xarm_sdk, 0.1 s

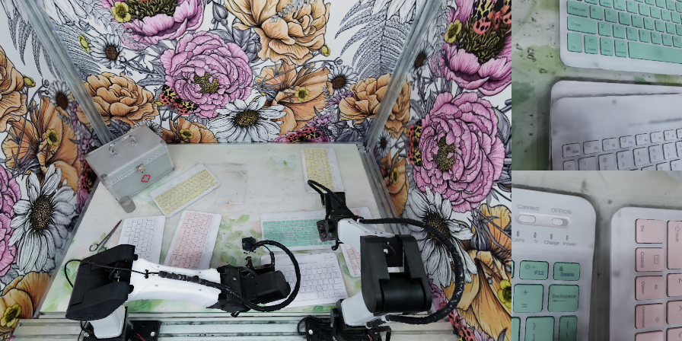R 310 -332 24, 44 -18 -88, 9 -96 25, 40. L 148 -95 78, 60 -32 -73, -2 -92 39, 41. Camera -147 -66 877, 65 0 -76, -1 -100 0
right.set_servo_cartesian([309.6, -332.3, 24.4, 164.4, -24.0, 12.1])
right.set_gripper_position(360)
left.set_servo_cartesian([148.2, -95.2, 77.7, 151.9, -34.1, 15.7])
left.set_gripper_position(375)

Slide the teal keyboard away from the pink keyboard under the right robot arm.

right.set_servo_cartesian([284.0, -311.3, 3.1, 167.7, -19.4, 10.7])
left.set_servo_cartesian([148.2, -95.2, 77.7, 151.9, -34.0, 15.7])
left.set_gripper_position(367)
